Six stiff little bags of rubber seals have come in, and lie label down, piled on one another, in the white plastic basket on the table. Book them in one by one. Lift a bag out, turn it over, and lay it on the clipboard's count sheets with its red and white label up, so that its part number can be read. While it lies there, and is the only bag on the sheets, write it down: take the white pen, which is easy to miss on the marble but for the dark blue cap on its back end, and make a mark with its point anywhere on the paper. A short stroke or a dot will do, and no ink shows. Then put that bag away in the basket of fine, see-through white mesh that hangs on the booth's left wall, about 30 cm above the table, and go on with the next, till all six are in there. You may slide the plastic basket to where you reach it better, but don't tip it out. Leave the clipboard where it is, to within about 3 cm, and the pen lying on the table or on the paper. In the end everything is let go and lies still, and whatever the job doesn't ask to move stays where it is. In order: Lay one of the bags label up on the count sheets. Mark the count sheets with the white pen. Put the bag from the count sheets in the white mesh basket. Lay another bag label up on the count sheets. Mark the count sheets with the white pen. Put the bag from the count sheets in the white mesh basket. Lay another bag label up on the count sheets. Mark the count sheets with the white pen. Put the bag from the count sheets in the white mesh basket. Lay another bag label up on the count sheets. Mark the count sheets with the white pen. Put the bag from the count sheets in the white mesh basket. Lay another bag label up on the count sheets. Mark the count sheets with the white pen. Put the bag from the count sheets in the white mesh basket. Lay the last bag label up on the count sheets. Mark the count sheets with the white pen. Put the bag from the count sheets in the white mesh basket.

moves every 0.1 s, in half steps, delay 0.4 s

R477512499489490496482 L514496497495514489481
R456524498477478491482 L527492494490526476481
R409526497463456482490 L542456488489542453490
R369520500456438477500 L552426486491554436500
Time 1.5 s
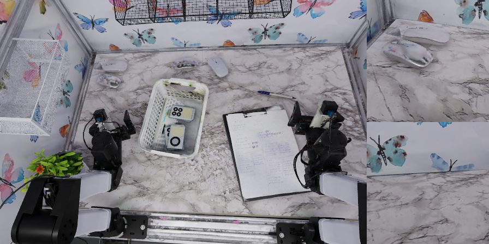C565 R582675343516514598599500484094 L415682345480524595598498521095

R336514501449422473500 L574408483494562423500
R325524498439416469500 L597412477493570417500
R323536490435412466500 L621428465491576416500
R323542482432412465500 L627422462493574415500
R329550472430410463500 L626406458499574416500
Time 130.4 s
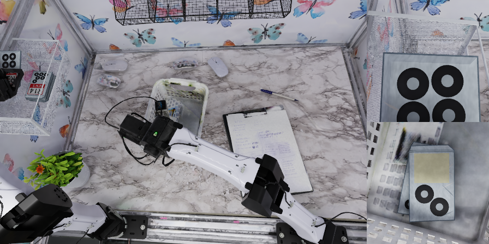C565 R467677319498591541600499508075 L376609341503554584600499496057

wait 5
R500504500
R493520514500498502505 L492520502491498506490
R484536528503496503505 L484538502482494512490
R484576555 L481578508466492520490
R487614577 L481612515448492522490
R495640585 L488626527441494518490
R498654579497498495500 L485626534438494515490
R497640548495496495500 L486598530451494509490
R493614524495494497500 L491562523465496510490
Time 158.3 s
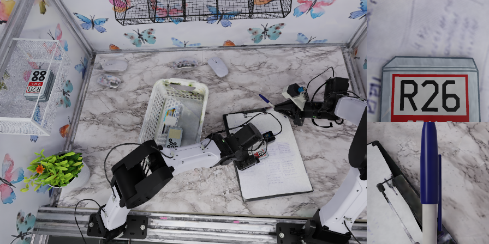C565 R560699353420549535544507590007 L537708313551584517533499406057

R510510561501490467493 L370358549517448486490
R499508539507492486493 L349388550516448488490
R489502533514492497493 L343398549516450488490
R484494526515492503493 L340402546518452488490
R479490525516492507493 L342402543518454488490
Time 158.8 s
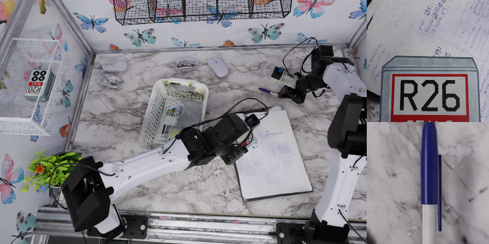C565 R569708370455587518541503591007 L519676315549580535555503416057

R478488528516492507493 L343402541518454488490
R478488528516492507493 L345406538518456488490
R478488528516492507529 L344410536518456490490
R478488528516492507529 L346412534518458490490
R478478528516494507521 L348412534518460490490
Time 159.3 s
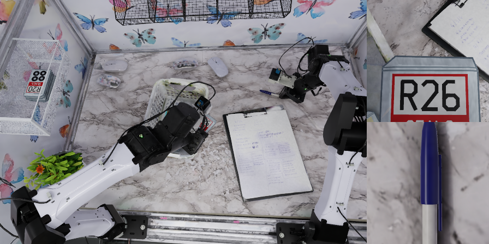C565 R571711371460591515541503591007 L492663321539577550575505434057

R479466532516496507500 L352408533518464490490
R467436526518506506540 L356400534520466489490
R454404525520514508540 L362388534524468490490
R419376505522530507521 L368382531526472490490
R389354489524542507500 L371380526525474492490
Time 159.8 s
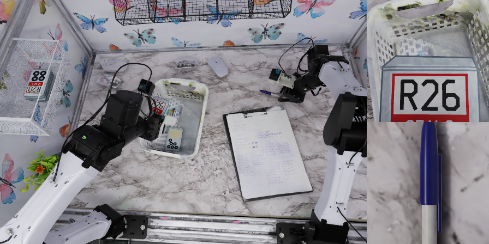C565 R571711371461591515541502591035 L456651329522573564593504464057

R360352471524550507500 L389362526527484492490
R349362468524558507500 L407350526525494494490
R349386461520562508500 L417348523528506498490
R356402454514566507500 L418352517531514499490
R360408453512568507500 L395390508527514502490
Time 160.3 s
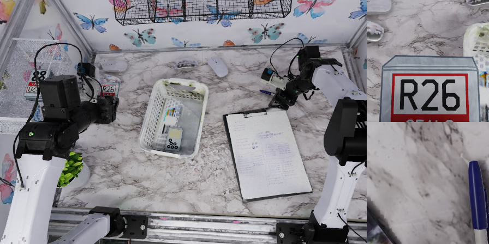C565 R562705366463591517550504586075 L429639335508570571599500489057

R361406450512568506500 L376424504523516503490
R364406445514568505500 L367454500518512506490
R367406439511570504500 L369464500516512507490
R366398443515570505500 L405456498519510510490
R362394446518568506500 L437446492520506514490
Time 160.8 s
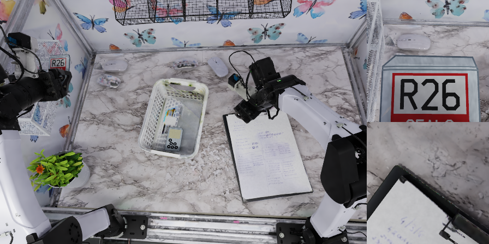C565 R528688347475593529575499567075 L401615342504561579600496498057

R362426446514566507500 L479442490520508514490
R367460443510564506500 L498442492520508514490
R378500444510560506500 L503448495517506512490
R385522447510556508500 L501456496515504513490
R406520458511544512500 L499456496513502513490
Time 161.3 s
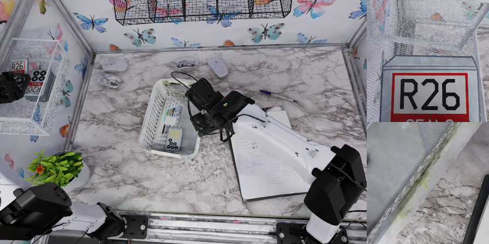C565 R500675333487592537590495543075 L376617342504561579600493501057

R419508470512532516500 L499456496515502513490
R450484489512522516500 L499458496513502511490
R472470504510514516500 L499468496511502510490
R485466514509510514500 L501472496508500508490
R487468513509506512500 L501484498505500505490
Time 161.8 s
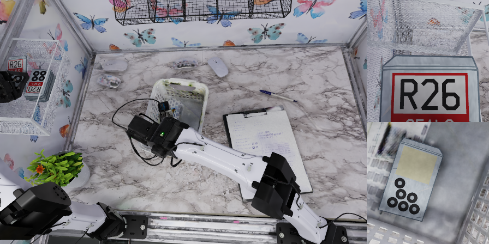C565 R470680318500591542599493515075 L376614342505559581600495497057

R485470514509504512500 L501490498
R485468514509504512500 L501494498
R484472512507502511500
R488478509506502509500
R493488506503500505500
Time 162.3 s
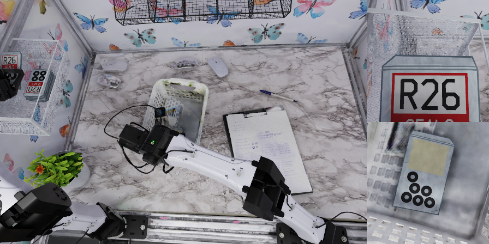C565 R467681316502590543599494508075 L376610342504555583600499496057

R499496502
hold
hold
hold
hold
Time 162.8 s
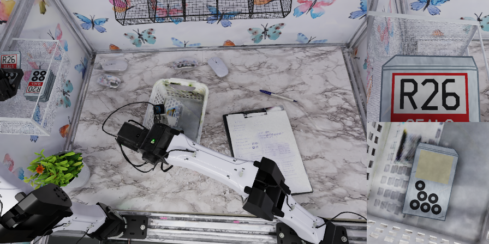C565 R466678317499589546600498507075 L376609342504554584600499496057

hold
R501496498
R500494498
R500492498
R500492498
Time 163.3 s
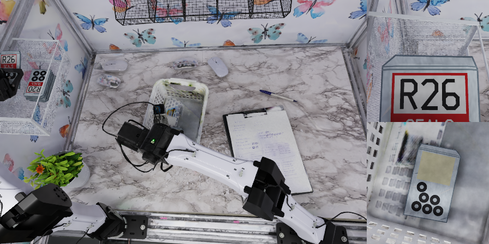C565 R466678317498589546600498507075 L376609342503554584600499496057

R500492498
R500494498
hold
hold
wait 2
R495516515502504501505 L492522500491496506490
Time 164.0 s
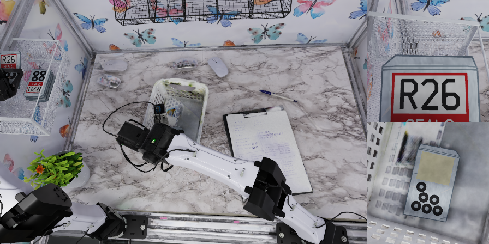C565 R466678317498589546600499507075 L376609342503554584600499496057

R493532530507510503505 L484542502480494513490
R494570563513520501500 L482580510461492519490
R501610590516530498500 L484614518446492523490
R503642602516534496500 L489626533438496517490
R507662599513534493500 L485628541437494513490
R505644573509524494500 L483600533450496507490
R499614549508516498500 L490570521464496506490
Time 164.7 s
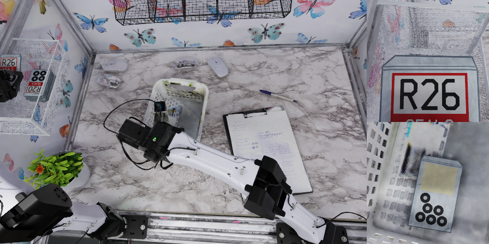C565 R465679322497587550600502503079 L375612342497560580600506499057

R493580530507508503500 L494544508478498503490
R496568517504506501500 L499532504486500503490
R503566512 L501530506490502500490
R508566508499504494500 L501532506489502498490
R512562506498504492500 L501532506489502498490
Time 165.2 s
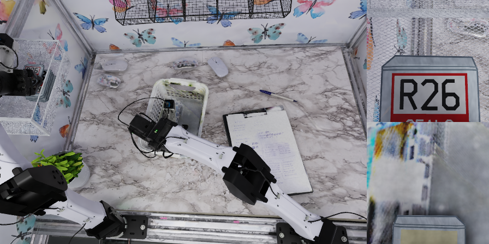C565 R467701336507584554599499488079 L374628348492579561599512498057

R513560503498504490500 L504532507489502498490
R513556501498504490500 L504532507491502498490
R513554501498504490500 L501530506491502496490
R513552501498504490500 L499526504493500497490
R511552502498504490500 L497514505
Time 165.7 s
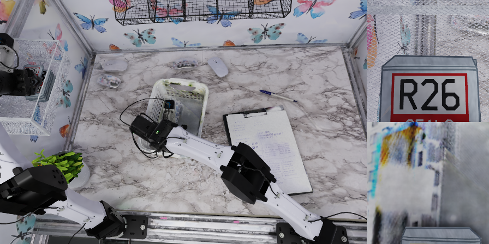C565 R466703338505583555599503487079 L374628348490580560599514498057

R510544500498502492500 L500506500
R506524501
hold
hold
hold
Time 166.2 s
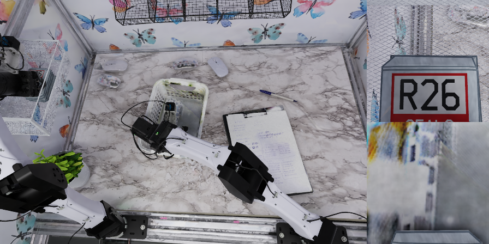C565 R467709338508584554599499486079 L374632349491582556599513497057

hold
hold
hold
hold
hold
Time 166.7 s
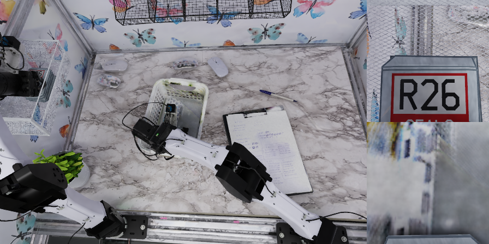C565 R467711338509583555599499486079 L374632349491582556599513497057

R501498498498500500467 L500498500500500500514
R501498498498500500467 L500498500500500500508
R501498498498500499482 L500498500500500500505
R501498496498500499489
R501498496498500499489
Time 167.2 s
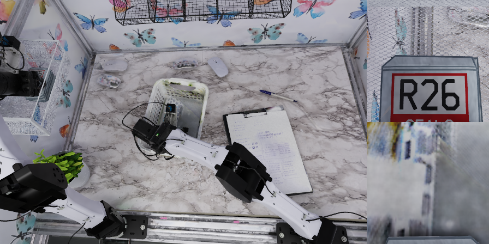C565 R467711339509583555599499485079 L374632349491582557599513497057

R501498496498500499489
hold
hold
hold
R498496499 L508476498514504497500
R500496498498498500490 L516452496528508496500
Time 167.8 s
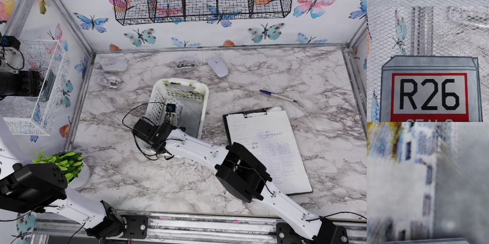C565 R467711339509583556599499485057 L374632349491582557599513497065

R501468498 L522414480546510487500
R505442497496498499490 L526376463561510482500
R500386508499496506490 L536352453567510480500
R487336522506494519490 L555352454565512479500
R477316532517488539490 L594392470551518482500
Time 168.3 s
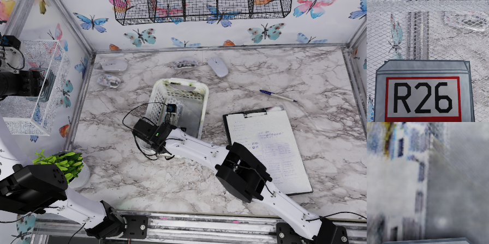C565 R468710338511583554599497485057 L375632349493581558599512496065

R471308535523482556490 L621428480540522485500
R473320533529474571490 L648464490530526487521
R461334536535466586490 L666472498526528488521
R461354534534460593490 L666484498525532476512
R456358533537456598490 L654492499522530462500
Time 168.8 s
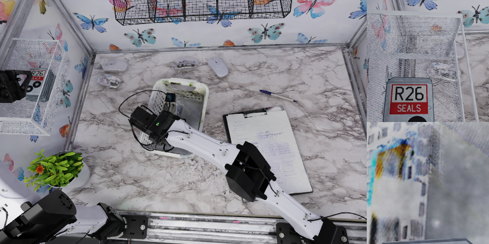C565 R469693340506584554599501487057 L384609339503555583600503494065

R456352531539454604490 L629512497515530439500
R461340526542452607490 L618522497510534422500
R464326523544452609490 L608530495508534410500
R469314517546452610490 L607526491507536406500
R476310510546454610490 L602518487510536409500
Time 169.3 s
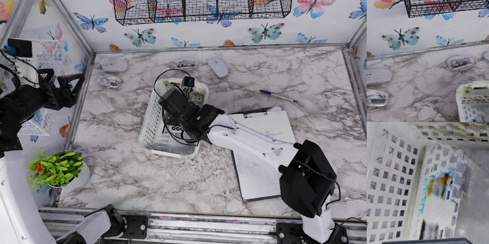C565 R474674343465573558591542502057 L418610337531544585595490470085

R486308501546454610490 L595508484513534415500
R495310497548454608490 L582500483515530423500
R504314493547456606490 L574492483516528428500
R508346490544460592490 L563486481518524434500
R511382485537464578490 L557490481516522439500
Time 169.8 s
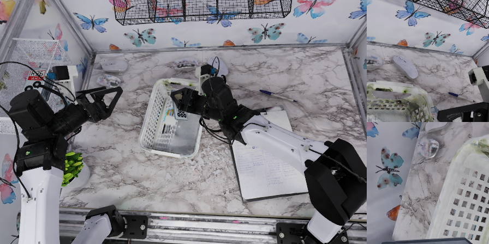C565 R476660350425536555554581522057 L439628336564522574569440459085

R508408480531474554490 L549496480514518447500
R505414478529482536490 L541496480512514454500
R504414474529488526490 L525486482513508468500
R505422476527492520490 L513484485511504479500
R503442479522494515490 L501476487513498487500
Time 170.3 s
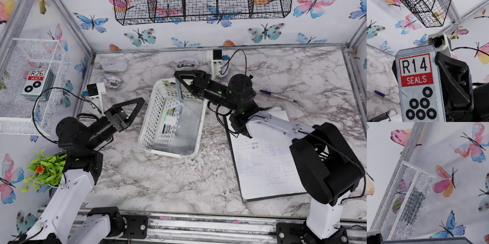C565 R477643355411489545507592538057 L453640334578497562533417455085

R504452481519496512490 L498480492512498491500
R504456483519496512490 L497486495509496494500
R504456483521496510490 L495492497505496497500
R503460485519498510490 L495494495
R503468487516498509490 L495496495
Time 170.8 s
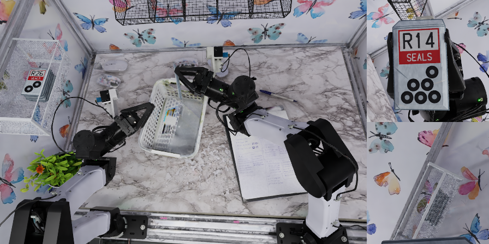C565 R477638355411476539494591541057 L460643332581483556514412454085

R502476491512500506490 L497496497
R501486494507500503490 L497494497
R500494498 L498494499
L500496498
hold
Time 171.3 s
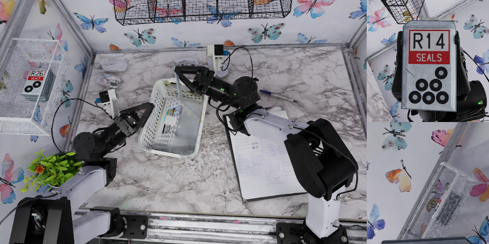C565 R478633353411471535490588547057 L460643332580481557513413453085

hold
hold
hold
hold
L512504516498496500500
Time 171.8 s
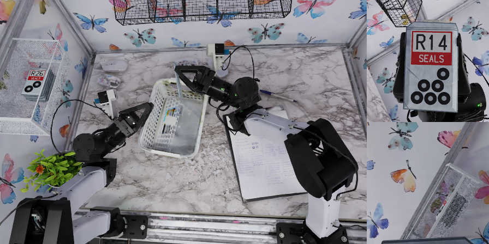C565 R478632353412469535489587549057 L460642332580480557513414451085

L525506529498492500500
L559502550500494502500
L584496571501492504500
L589484574503494503500
L579480566505494503500
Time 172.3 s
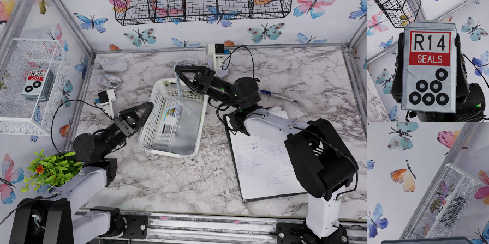C565 R478632353412469535489586549057 L460642332579479557513414451086

L551484552505494503500
L536490541503496503500
L523494528
L517494521
L512498518
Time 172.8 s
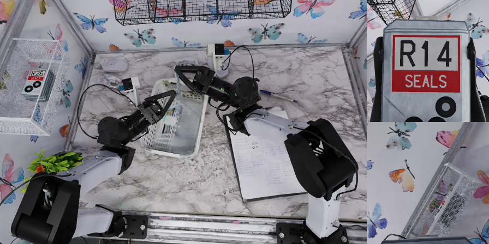C565 R478632353411469535489587549057 L477640339581479555511414450086

L508502517
L506502515
L507502513
L507502513500500502460
L507502513500500502460
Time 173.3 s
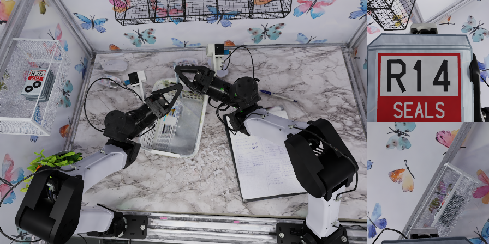C565 R478633353411470535489587548057 L481638342580478556512415449086

L507502511500500502479
L505498503502502501489
L502498501502502501489
R498502499 L502498500502500501489
R497502497
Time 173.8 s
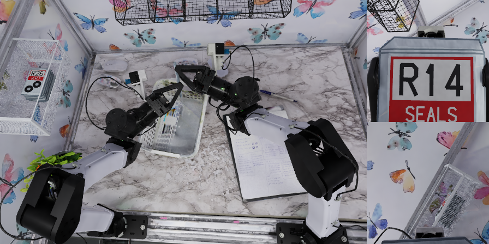C565 R478632353412469535489587549057 L482638344580479557513414450057

R497504497
R497504497498498500519
R497504497498498500519
R497504497498498500514
hold
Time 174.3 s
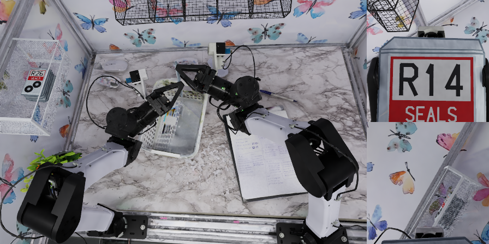C565 R479632353412469536489586549057 L482638344580479556513414450057

R502504501
R502504501
R516508490503496497500 L495504495498502500490
R530510479507492494500 L490508492497504505490
R565538472511486477500 L501524479501510522490
